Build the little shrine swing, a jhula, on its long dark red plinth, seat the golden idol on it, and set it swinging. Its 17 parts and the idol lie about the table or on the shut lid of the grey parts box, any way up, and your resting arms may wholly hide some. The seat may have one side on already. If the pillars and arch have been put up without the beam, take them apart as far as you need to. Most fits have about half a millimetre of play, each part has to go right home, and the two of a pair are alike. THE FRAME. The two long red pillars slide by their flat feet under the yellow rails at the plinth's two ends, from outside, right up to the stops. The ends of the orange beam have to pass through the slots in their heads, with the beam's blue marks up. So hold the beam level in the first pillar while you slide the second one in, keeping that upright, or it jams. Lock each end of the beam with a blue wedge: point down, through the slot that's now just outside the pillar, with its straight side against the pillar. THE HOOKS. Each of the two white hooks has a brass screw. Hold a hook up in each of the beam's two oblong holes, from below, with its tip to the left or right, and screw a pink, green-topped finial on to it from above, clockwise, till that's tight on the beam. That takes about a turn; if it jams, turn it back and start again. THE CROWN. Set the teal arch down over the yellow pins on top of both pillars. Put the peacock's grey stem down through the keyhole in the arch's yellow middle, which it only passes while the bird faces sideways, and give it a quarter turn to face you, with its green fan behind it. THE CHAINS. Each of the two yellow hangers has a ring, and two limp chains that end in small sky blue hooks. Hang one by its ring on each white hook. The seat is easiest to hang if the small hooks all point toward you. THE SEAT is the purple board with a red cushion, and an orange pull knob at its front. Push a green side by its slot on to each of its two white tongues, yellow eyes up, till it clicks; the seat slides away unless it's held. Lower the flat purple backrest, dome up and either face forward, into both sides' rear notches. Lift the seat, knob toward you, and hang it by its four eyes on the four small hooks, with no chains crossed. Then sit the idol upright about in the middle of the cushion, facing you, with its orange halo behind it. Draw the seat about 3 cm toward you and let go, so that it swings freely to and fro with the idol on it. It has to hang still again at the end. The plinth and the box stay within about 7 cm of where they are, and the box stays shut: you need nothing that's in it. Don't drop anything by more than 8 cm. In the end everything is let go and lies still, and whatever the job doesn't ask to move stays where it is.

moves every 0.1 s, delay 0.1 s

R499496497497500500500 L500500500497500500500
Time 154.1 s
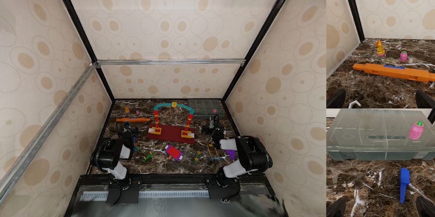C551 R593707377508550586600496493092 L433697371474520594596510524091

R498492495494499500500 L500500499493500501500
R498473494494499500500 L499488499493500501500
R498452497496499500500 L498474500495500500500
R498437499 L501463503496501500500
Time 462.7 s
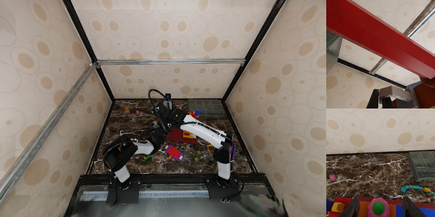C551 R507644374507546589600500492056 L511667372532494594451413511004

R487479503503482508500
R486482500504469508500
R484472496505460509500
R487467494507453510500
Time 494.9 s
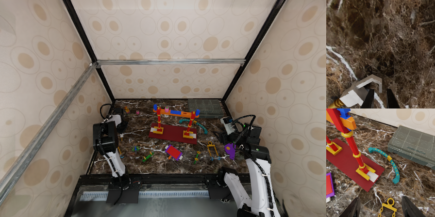C551 R583661339465557574590500543053 L417720372485598517538490592014

L498506504
L498505503
L499505502
L499504500
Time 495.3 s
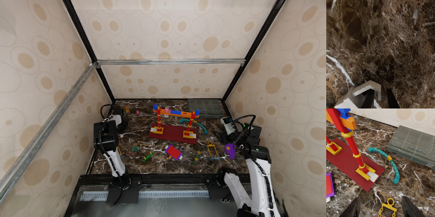C551 R583661339465557574590500543053 L417722373485597517538490592014

L499502500
hold
hold
L499500500500500500485
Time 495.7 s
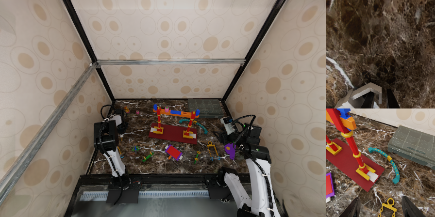C551 R583661339465557574590500543053 L417723373485597517538489592014

L499499499500500500485
hold
hold
hold
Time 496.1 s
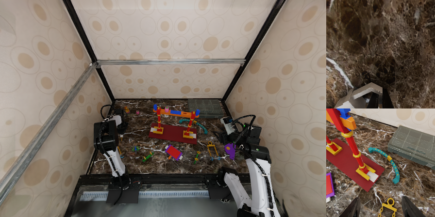C551 R583661339465557574590500543053 L417723373485597517538489592003

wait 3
L500487499
L500475499
L505463493
L509451490501500500497
L517444473501500499497
L524445457499501498497
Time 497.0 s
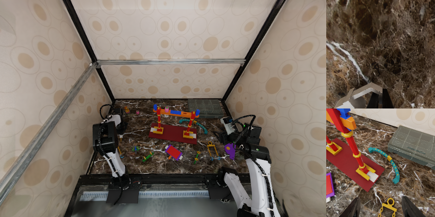C551 R583661339465557574590500543053 L418715369486598515538491592004

L529450442498500498497
L532457432496500497497
L535465436496499497497
L536470442498499497497
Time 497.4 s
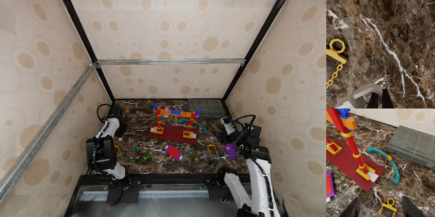C551 R583661339465557574590500543053 L427698350488598517539489591004

L547480458498498498497
L556487470498498498497
L566490481499498498497
L568490486500496498497
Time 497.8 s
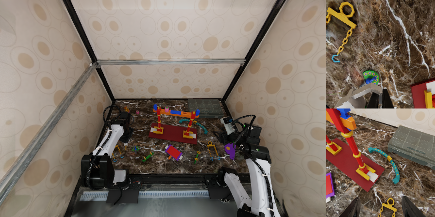C551 R583661339465557574590500543053 L447695341493598516545489588003

L567489480501495499497
L565488475502494499497
L563489473503495498497
L561491472504496497497
